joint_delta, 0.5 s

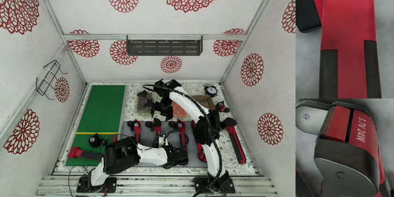R joints 34 127 124 -89 -16 46, 328 -30 148, -12 21 -97, -22 -96 -18, 78. L joints -76 120 72 -35 -51 -80, 216 -39 35, 78 10 -61, 11 -99 -2, 36. Camera -133 32 892, 63 1 -77, 0 -100 -1

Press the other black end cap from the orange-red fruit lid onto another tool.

R393462446579512340501 L506411573355505507464
